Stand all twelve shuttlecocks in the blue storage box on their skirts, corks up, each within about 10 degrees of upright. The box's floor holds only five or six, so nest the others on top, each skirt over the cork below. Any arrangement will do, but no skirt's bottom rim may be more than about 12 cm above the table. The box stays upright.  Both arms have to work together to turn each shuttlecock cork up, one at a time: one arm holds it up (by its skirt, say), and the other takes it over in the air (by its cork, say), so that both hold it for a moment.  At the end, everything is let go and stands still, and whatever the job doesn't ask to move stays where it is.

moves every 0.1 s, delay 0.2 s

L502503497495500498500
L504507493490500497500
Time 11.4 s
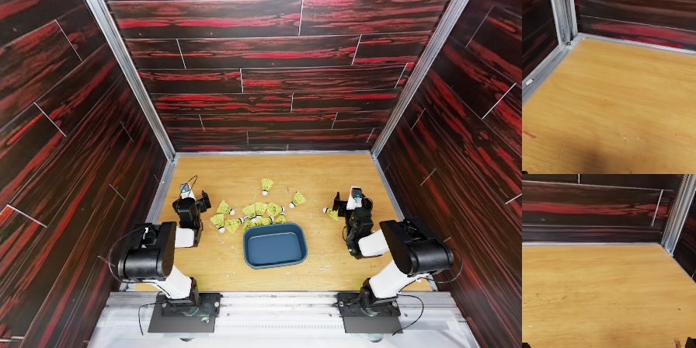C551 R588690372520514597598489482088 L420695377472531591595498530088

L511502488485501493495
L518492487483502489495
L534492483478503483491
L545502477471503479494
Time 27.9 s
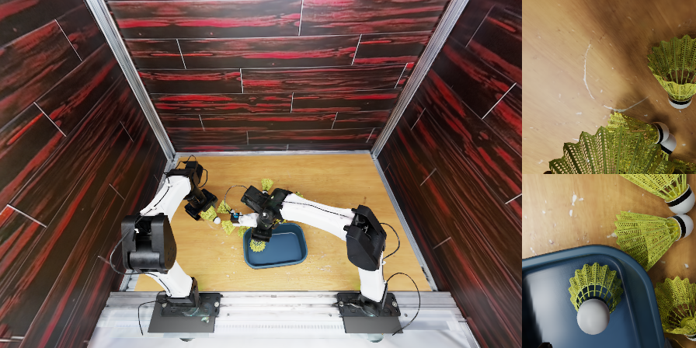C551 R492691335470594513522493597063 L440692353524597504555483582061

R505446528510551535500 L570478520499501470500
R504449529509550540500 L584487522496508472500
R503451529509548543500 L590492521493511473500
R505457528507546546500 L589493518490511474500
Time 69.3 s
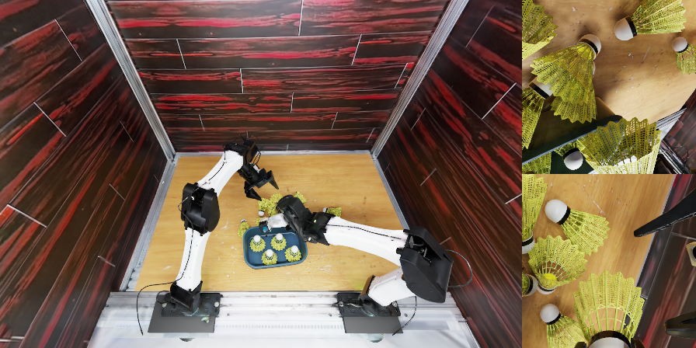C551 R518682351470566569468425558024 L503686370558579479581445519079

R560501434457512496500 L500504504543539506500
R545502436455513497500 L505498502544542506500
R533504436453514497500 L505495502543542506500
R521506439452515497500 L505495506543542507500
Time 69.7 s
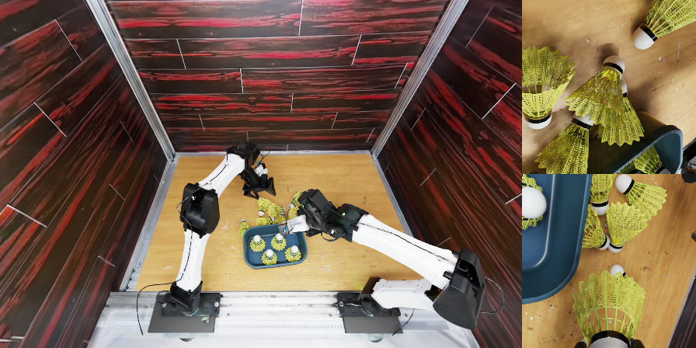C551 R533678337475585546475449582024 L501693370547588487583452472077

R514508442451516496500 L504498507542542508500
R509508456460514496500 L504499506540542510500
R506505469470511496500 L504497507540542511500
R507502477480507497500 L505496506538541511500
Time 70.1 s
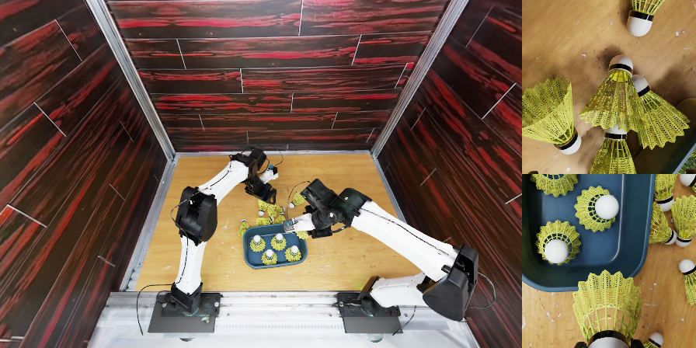C551 R535678327479597513487484598024 L501696368537593500564474428077

R508500481487504497500 L505495505537540511500
R509500482490503497500 L505496499528532508500
R508500484492502497500 L504497493520525506500
R508500486493502497500 L504493496513515503500
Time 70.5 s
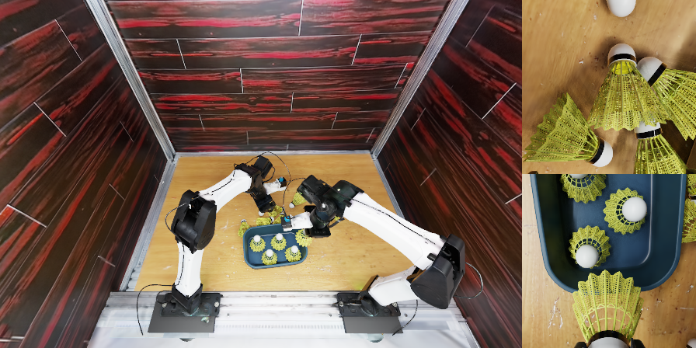C551 R535678325480598504492495600024 L501700366529595513531503405077

R507500487494501497500 L504490500510509500500
R507500489495501498500 L505486503508504498500
R505500491496501498500 L505486502507502497500
R503500495 L504486501506502497500
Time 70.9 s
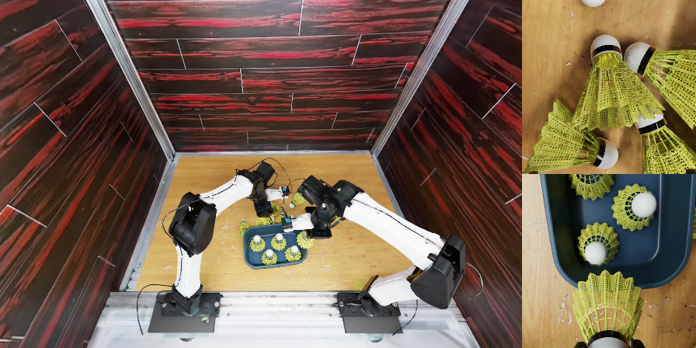C551 R536678323481598500493499600024 L501702365526595515519510402077

R502500497 L504486501505501497500
L504488501504501498500
L504493501503501498500
L502499500
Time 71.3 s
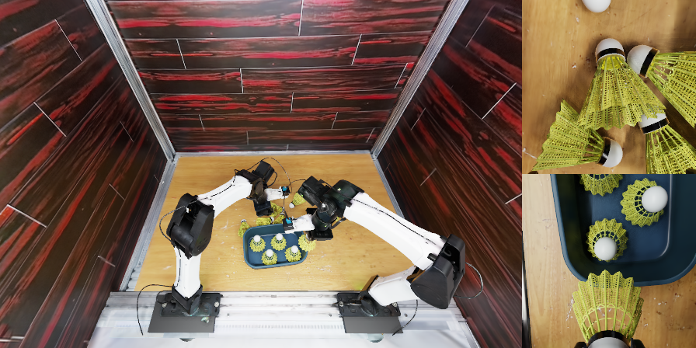C551 R536678321482598498494501600024 L502699365528594519519514403077

hold
hold
hold
hold
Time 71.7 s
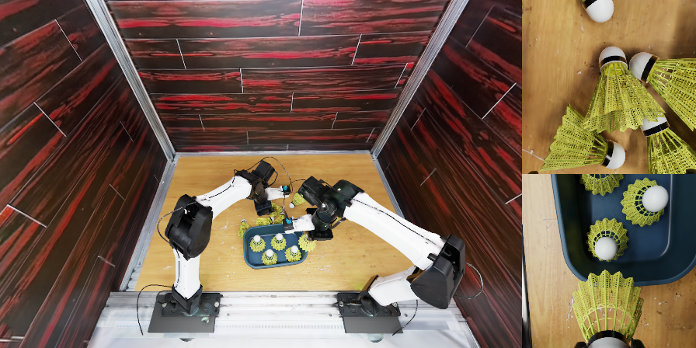C551 R536678321482598498494501600024 L503699365529594520518515403077

R487504504502502501500 L498501496497489506500
R475508507504504502500 L496501491494478511500
R463522507505504503500 L510504497497475510500
R456535507505502504500 L523510507500475507500
R470549506504501502500 L521537513500484505500
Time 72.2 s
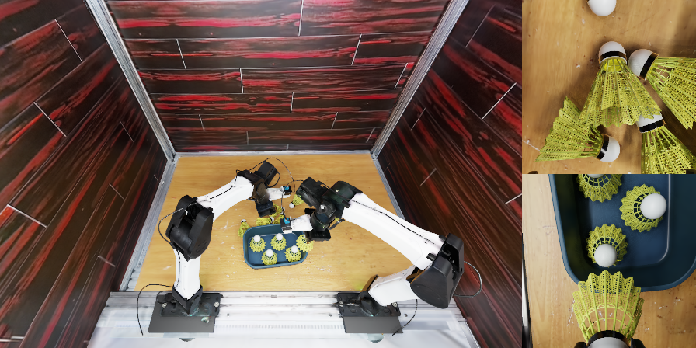C551 R531679321480598499495500600024 L504696364522595523528516405077

R485557505502500500500 L513558514498492504500
R499549502501500498500 L502558509496496504500
R505539498500499496500 L497550504494498504500
R503523500 L496532503496498503495
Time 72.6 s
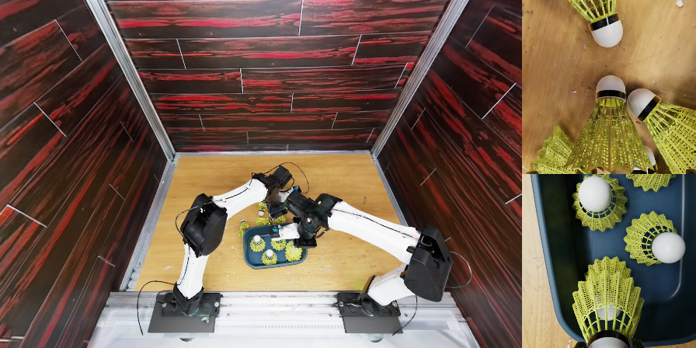C551 R526694320481598498495501600024 L511707365517596524535517408077

R501514502 L496520504497498502495
R500510503 L496515503498498502492
R501510502 L495515502497498502492
R502510501 L495515502497498502492
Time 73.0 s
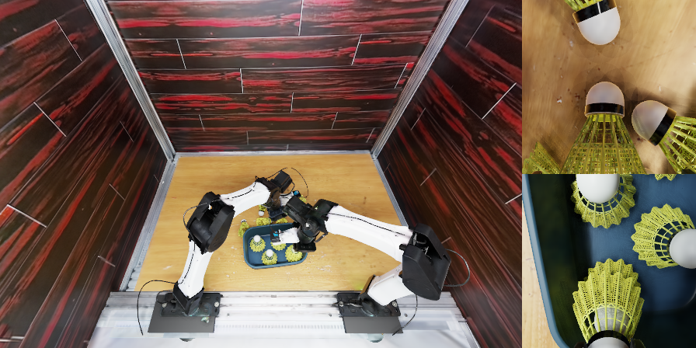C551 R527698320481598498495501600024 L512711366516596523535517408070

R503510501501500497500 L495515501497498502492
R503508500 L495513501497498502492
R502505500 L497510500498498502492
L498507499498499501492
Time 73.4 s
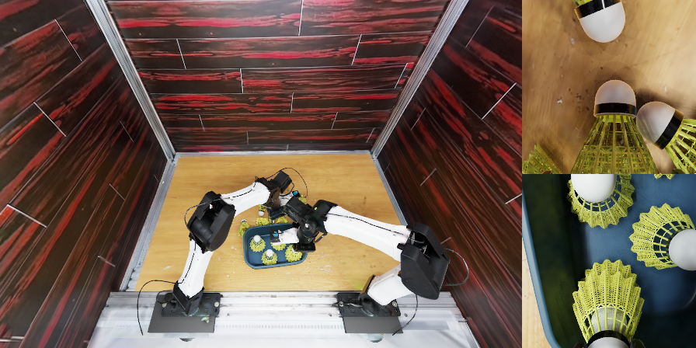C551 R527700320482598498495501600024 L511713366515596523535516408062

L498507498498499501495
L498506498498499501506
R500501499499500500524 L499498496497499500500
R500500499499500500524 L499490494497498498500
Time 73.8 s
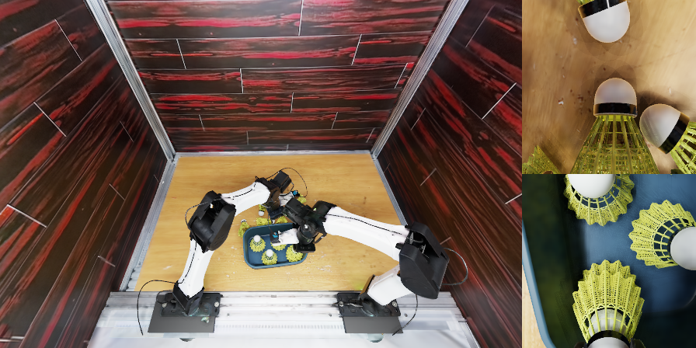C551 R527700320483599499495500600024 L511713367515596523536516408061

R504492495497501499515 L505467498501498487500
R507484491494503498500 L511444502506498477500
R506470494492509502517 L509418504515499461500
R503457499492515506516 L511392509525500448500
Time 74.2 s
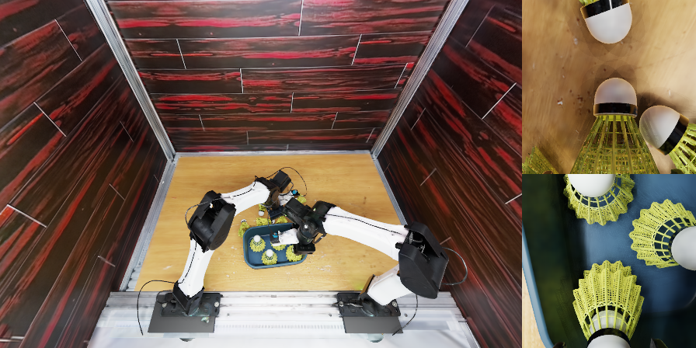C551 R528700319484599498495501600047 L510713366519596520539511409061

R500454510491526514508 L507388510532502443500
R501454519490536519500 L507393512537505443500
R504460524488541522500 L504418505537508449500
R505462525486542523500 L499437498537511455500
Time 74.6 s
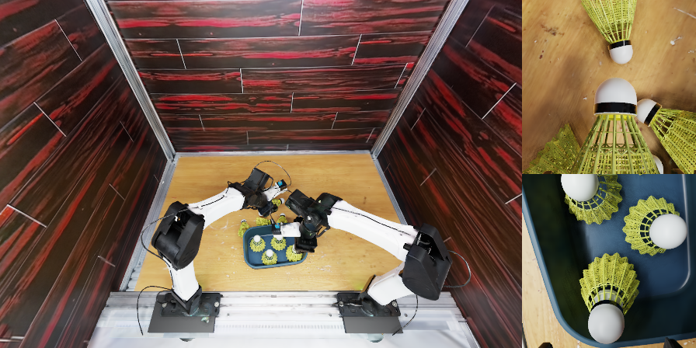C551 R529690323476597496516508598063 L506692366556574538549508413061

R504462526486541524500 L494466495529508468500
R503459528487540526500 L490484494522506478500
R497458533488538528500 L497476498518505485500
R493457538487537530500 L504470501516504489500
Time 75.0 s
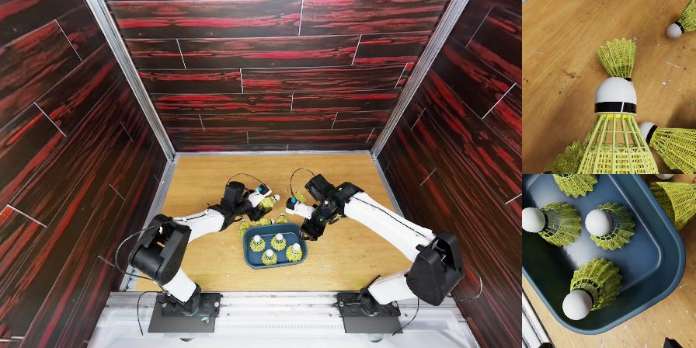C551 R534684331459591498554526580063 L500694363574548546549508413061

R479457546485534533500 L508466503514504492500
R468457554482531536500 L507470502511503494500
R458462561478525537500 L506475500509503495500
R454465563476520536500 L505477499508503495500
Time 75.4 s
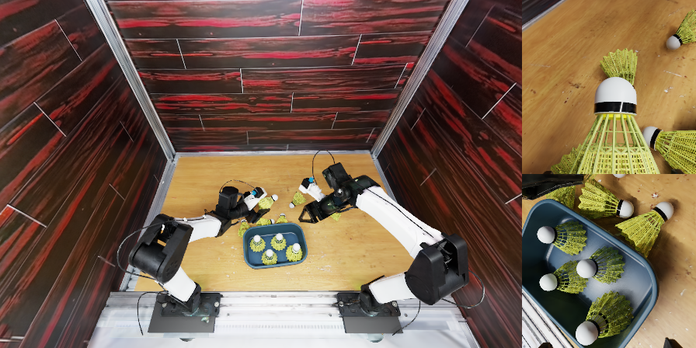C551 R533677344438578506571552548063 L499692363577541548549510413061

R460473556481514529500 L504479499508502496500
R468479549486509522500 L503483499506501497500
R481480531493505515500 L502487499504501498500
R489479519498502510500 L500493500
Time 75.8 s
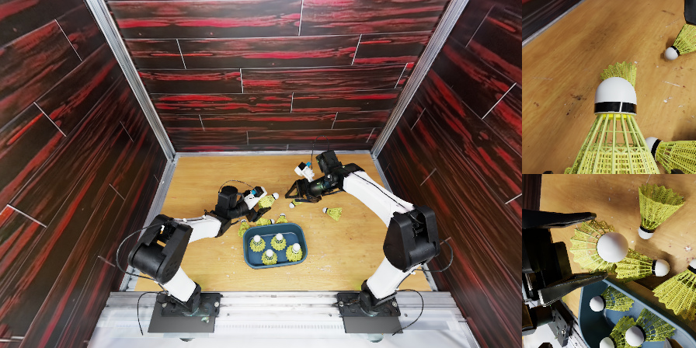C551 R521675361422562502561577519063 L500688364579536549548513413061

R496479508501501508500
R497480507503500507500
R498483506503500506500 L500502499
R499484506504500505500
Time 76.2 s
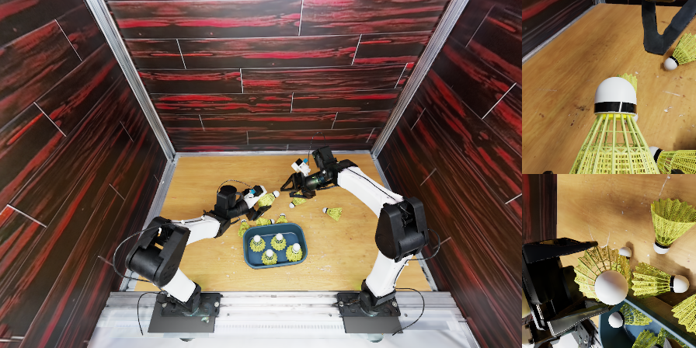C551 R519674364419559502558580514063 L501686364580533549547515413061

R499485506504500504500 L499502500
R499488504503499503500 L499502500
R499491502502499502500 L500502500
R500496500
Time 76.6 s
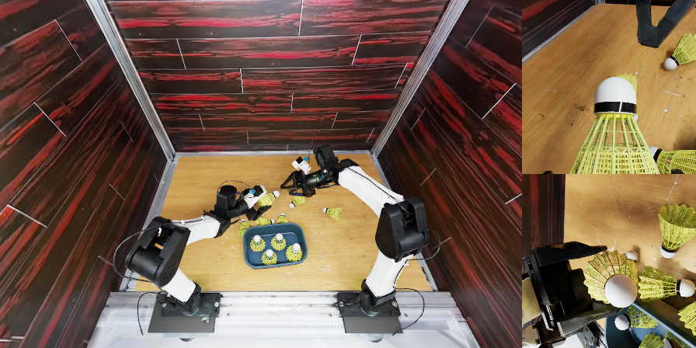C551 R518671365417556503555582515063 L501686364580533549547515413061

hold
hold
hold
hold
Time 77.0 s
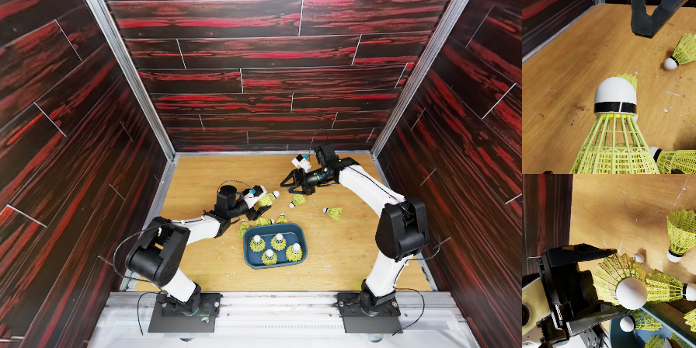C551 R518670366416554503554583516063 L500686363580534549547514413061

hold
hold
hold
hold
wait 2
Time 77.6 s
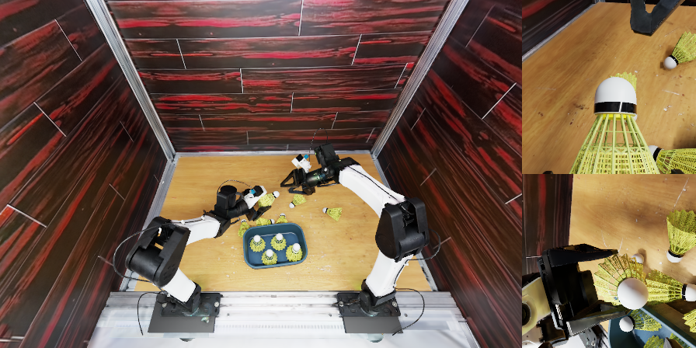C551 R518670366416554503554582517063 L500686363580534549547514413061

hold
R492505504500500504500
R485509509500500509500
R476523510498500510500
R470535511496500509500
R470536505495499504495
R473530499496498501495
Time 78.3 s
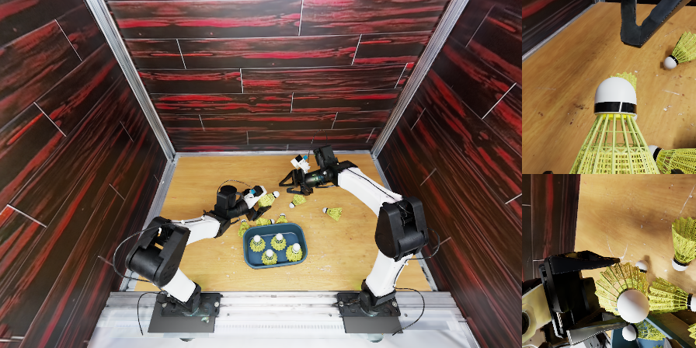C551 R515675368413549504549586516063 L500686363580534549547514413061

R483515498498499500490
R490508501500500500490
R495509502499501500490
R496510502499501500490
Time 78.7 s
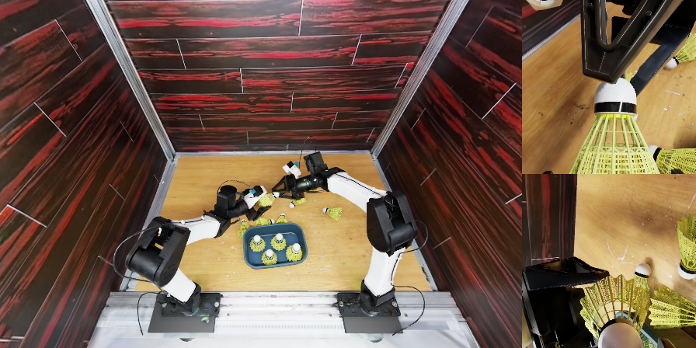C551 R509680367412548500548587514050 L500686363580534549548514413061

R496510501499501499490
R496510501499501499490
R496509501499500499490
R496507500499500500490
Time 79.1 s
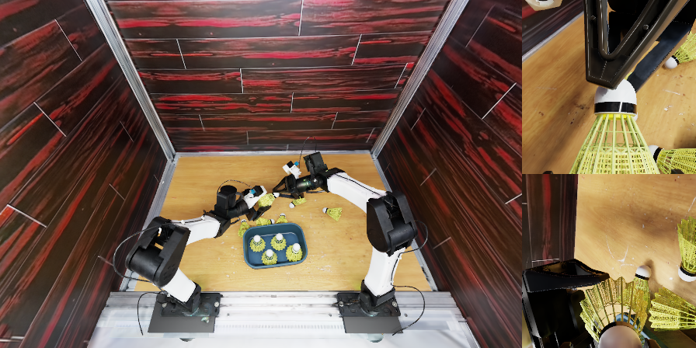C551 R509681368412548501548587514036 L500686364580534550548514413061

R497504500500500500490
R499501500500500500490
R499499500500500500490
R500499500501500500490
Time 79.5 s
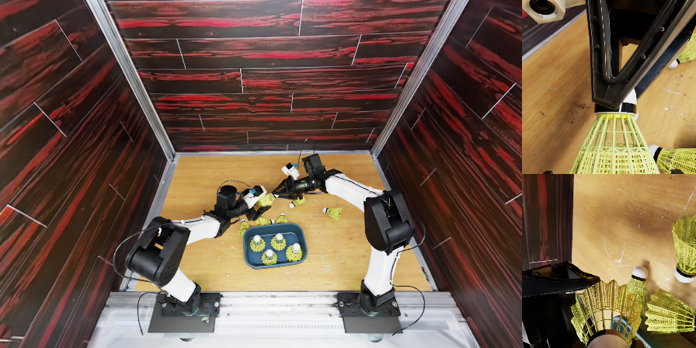C551 R508683368413549500548587513024 L500687364580534550548514413061

R499498500501500500495
R499499500501500500495
R500499500501500500495
R500499500501500500505
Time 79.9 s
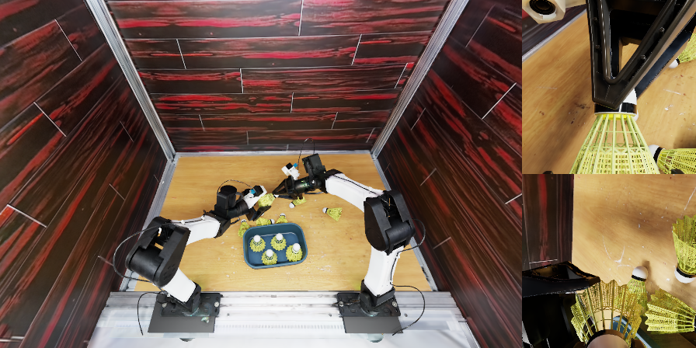C551 R508683368413549500548587513024 L500687364580534550548514413061

L499502497499501501525
L498504494498502501525
R510501499499500496500 L491506490494500502515
R522503498497501492500 L485506487490499502500
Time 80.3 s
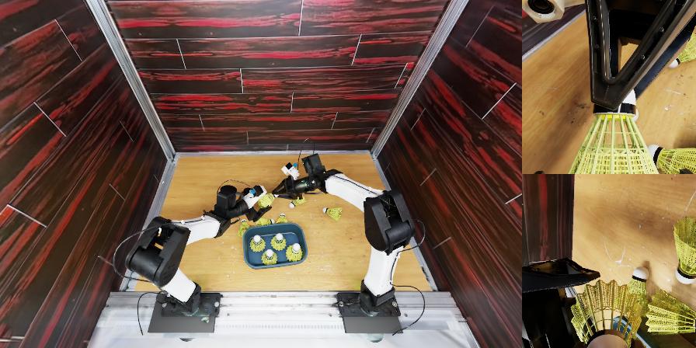C551 R508682367412548500548587514024 L500687363580535549548514413085

R535501486497504484500 L475509483480492505495
R544495476499506478500 L468512479471487508495
R550486455503507469500 L471515482460479512491
R554483436506506463500 L475516490453473517494
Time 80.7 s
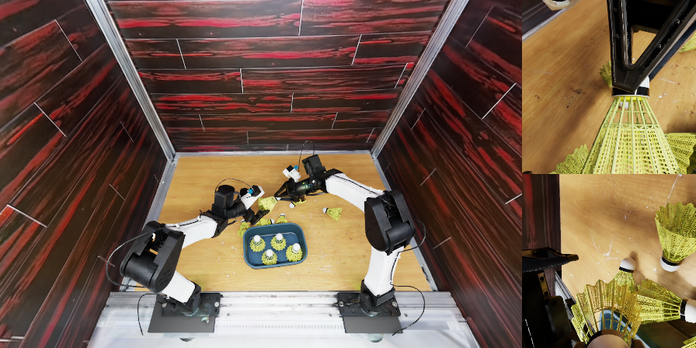C551 R513685364418558500558581510024 L495688360576544547551504414081

R550485426509503460500 L480511498453469520500
R544488424510498459500 L482512497454469523500
R528497432513491458500 L482525495455468527500
R515504441516485458500 L479533494457466531500
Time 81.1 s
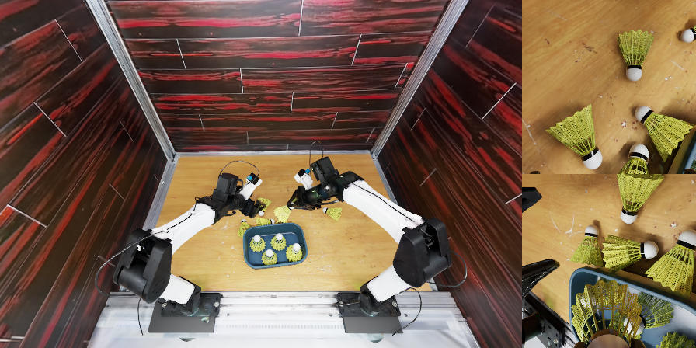C551 R523675344440579511580557519024 L493683364558569543571484431076

R496508446521479460500 L479539494461467535500
R484502453526475464500 L479540496465468537500
R476497456524475475500 L491535505475476530500
R472498458520477483500 L502529512484484523500
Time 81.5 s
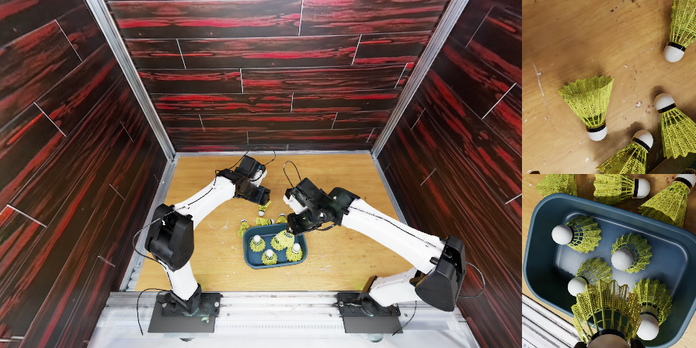C551 R517676321467593515584521550024 L495691369526593526590486460076

R488499478513488489500 L498518504490490515500
R500497496508496493500 L493508497494494511500
R508494510505502496500 L487503490495496508500
R510494512504503496500 L488501491497497506500
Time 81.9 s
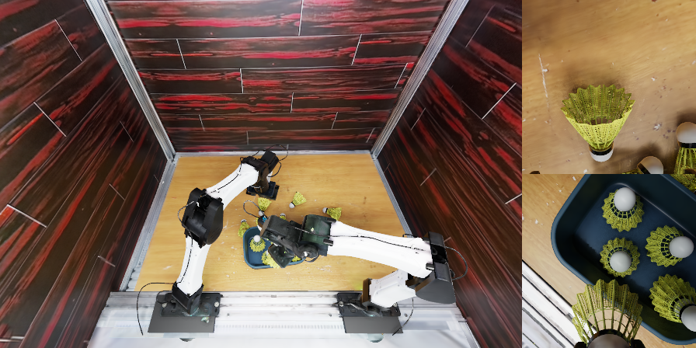C551 R508677308473594522571504571024 L498698375510598517596496471076

R509494509503502497500 L491502493498498505500
R508495508503502497500 L492502494498498505500
R507496506502502497500 L493502494498499504500
R505498503 L495502495498499503500
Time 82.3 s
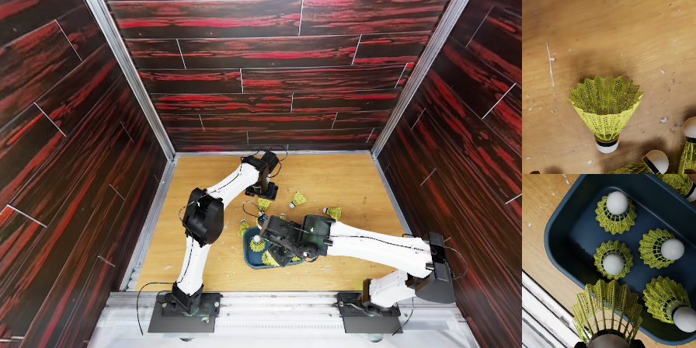C551 R509676310475594525572501569024 L496697374507598516596498473076

R503499501 L498501497
R502501500
hold
hold
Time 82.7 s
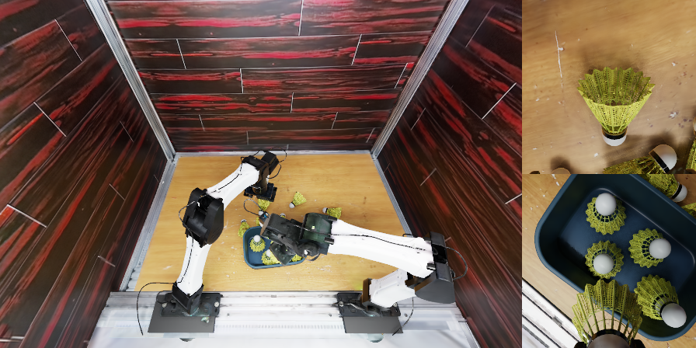C551 R510675311477594526573499569024 L495698372504599514597500474076

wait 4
R486503508500499502500 L505508505501500498500
R473506516501498504500 L510517510502499497500
R463520522502498505500 L511532512502499497500
R459532524502498507500 L511546512
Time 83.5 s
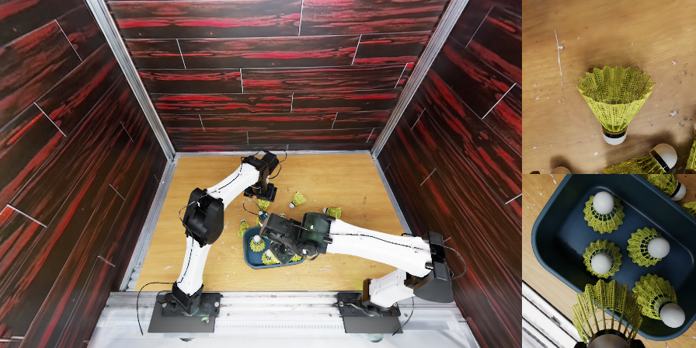C551 R508677313479594526573498568024 L496698373504599515597500474076

R470544515501499506500 L507551508499501499500
R482554506501500505500 L505548507499501500500
R498550497499499501500 L502535503499501500500
R505540494498499499500 L499525499499501500500
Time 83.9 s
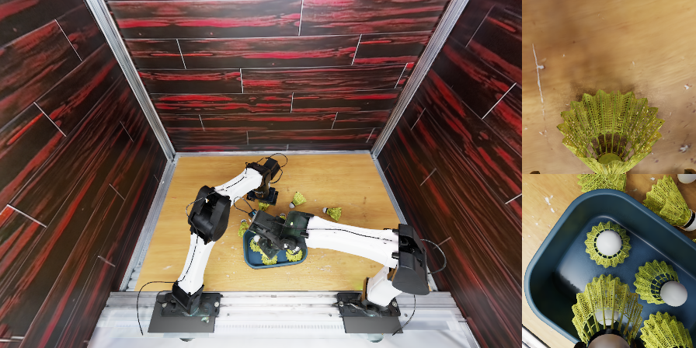C551 R501690319478594528573497568024 L497712375503599514597500475076

R501521496 L499515498499501500495
R498511497 L499509499499500500495
R496506498 L500507500499500500492
R498505497 L499506499499500500492
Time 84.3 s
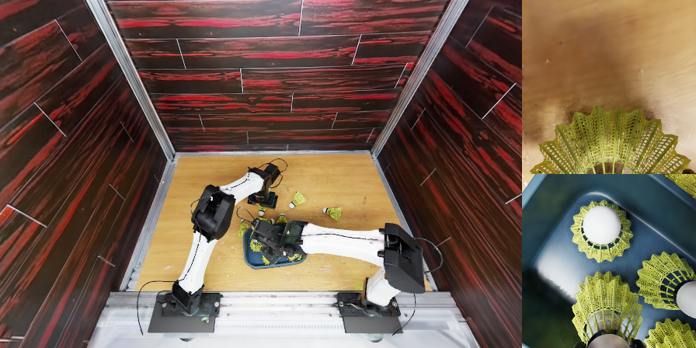C551 R503699318480594527573496568024 L497717375503599513597501475071

R499506497 L499506500499501500492
R500506497 L499505500500501500492
R500506497 L499505499500501500492
R500504497 L499504499499500500492
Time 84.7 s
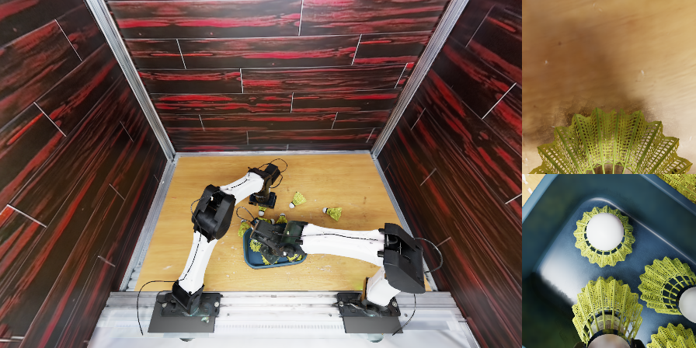C551 R503699318479594527573497568024 L497718375503599513597501475059

R499502497 L499503499499500500492
R499501498 L500502499499500500492
L500501499500501500492
L500501499500500500495
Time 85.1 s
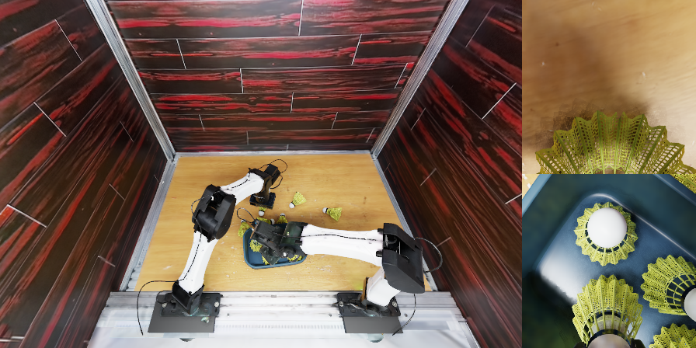C551 R503700318478594526573498568024 L497718375503599513597501475051

L500501499500500500495
R500500499500500499524 L497493493497500501506
R500500499500500499524 L494484488495499502500
R505491500500502498515 L495467485493497500500
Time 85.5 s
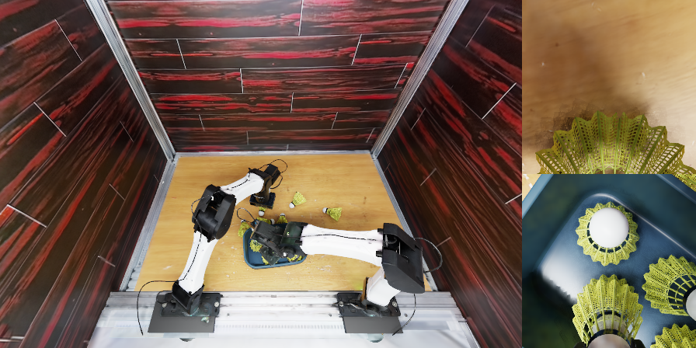C551 R503700318478594526573498568033 L497718375503599513597501475050

R510482502501504497500 L495451482492495498500
R507461512506509505516 L505442486491488490500
R501441523512514514516 L513439487489481484500
R501420539521523527509 L520441489484472476500
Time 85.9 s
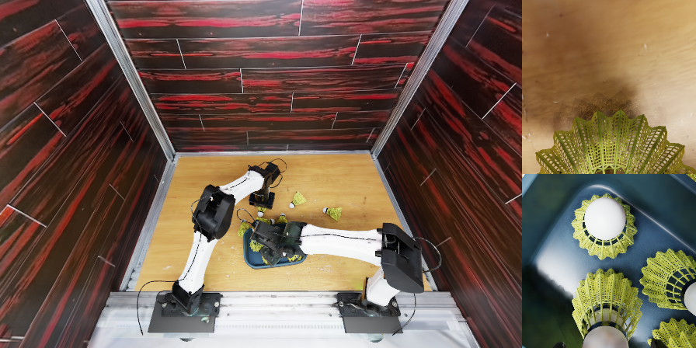C551 R504699317481595525574497568055 L497713371502600505597499477050

R503406552526530537500 L521446490479465471500
R507409559528535545500 L520453490474462470500
R512419560528536547500 L520456490471462470500
R513444556525535547500 L523458492470464471500
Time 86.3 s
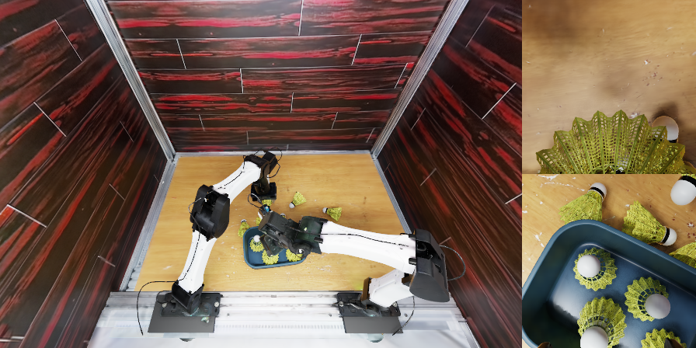C551 R504677328463579549585509551063 L502701370526596493596475508050

R512458554525534549500 L524460494469467471500
R515476550523532548500 L517467495475474477500
R518483547522531548500 L511473497481481483500
R517498537517524535500 L506480498488489489500
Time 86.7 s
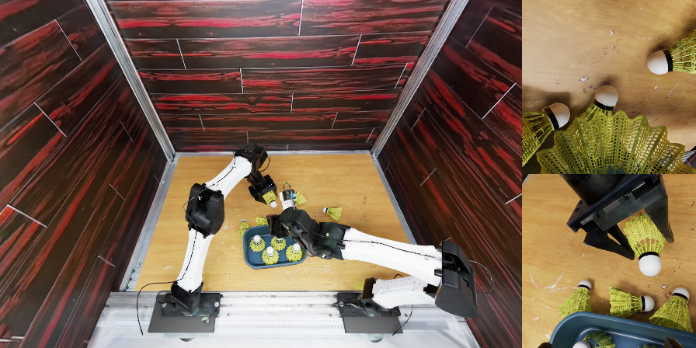C551 R510674341458552575590532528063 L507694369553583481579461547050

R515514528511519523500 L505484498493494493500
R509505518508512515500 L503487498496496495500
R505490513507508512500 L502488498497497497500
R502476510507506512500 L501489499498498497500
